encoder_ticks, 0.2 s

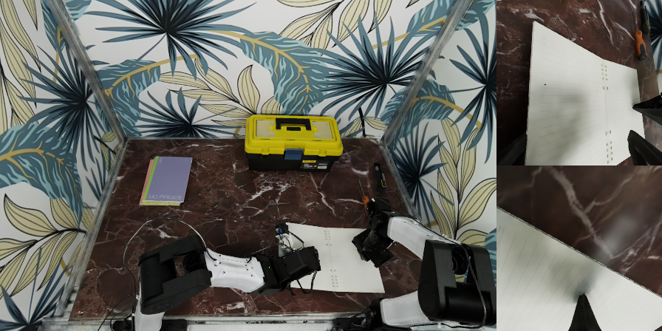R joints -8 83 38 -43 3 54, 208 -339 15, 1 -4 -100, -87 -49 1, 0. L joints -74 109 59 5 -24 -73, 196 -128 61, 55 -51 -66, -5 -81 58, 95. Camera -116 48 897, 62 -2 -78, -1 -100 1
1960,2996,2476,1560,2079,2658,0,1209,3291,2714,2107,1777,1220,95

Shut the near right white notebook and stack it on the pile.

1959,3022,2446,1595,2052,2651,0,1206,3262,2712,2176,1771,1206,95
